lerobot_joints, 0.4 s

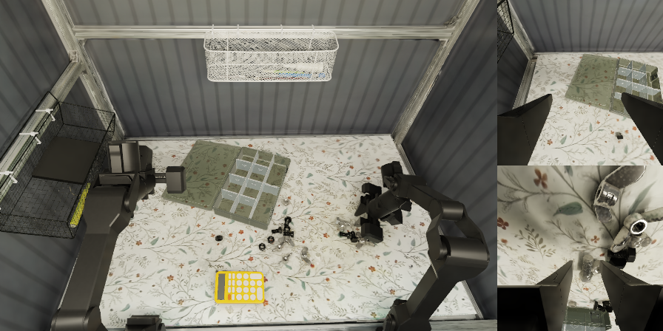R joints -9 105 66 -45 -20 97, 341 -297 42, 14 32 -94, -96 26 -5, 33. L joints -1 69 74 -45 0 0, 349 297 292, 76 -2 -65, -2 -100 1, 86. Camera -116 66 887, 63 -1 -77, -2 -100 0
{"right_j1.pos": -8.7, "right_j2.pos": 104.7, "right_j3.pos": 65.5, "right_j4.pos": -45.5, "right_j5.pos": -19.6, "right_j6.pos": 96.6, "right_grip.pos": 38, "left_j1.pos": -1.0, "left_j2.pos": 69.2, "left_j3.pos": 73.6, "left_j4.pos": -44.7, "left_j5.pos": 0.3, "left_j6.pos": -0.4, "left_grip.pos": 100}

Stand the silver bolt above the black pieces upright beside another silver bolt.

{"right_j1.pos": -8.7, "right_j2.pos": 106.0, "right_j3.pos": 67.4, "right_j4.pos": -48.7, "right_j5.pos": -19.8, "right_j6.pos": 99.4, "right_grip.pos": 38, "left_j1.pos": -1.0, "left_j2.pos": 69.2, "left_j3.pos": 73.6, "left_j4.pos": -44.7, "left_j5.pos": 0.3, "left_j6.pos": -0.4, "left_grip.pos": 100}
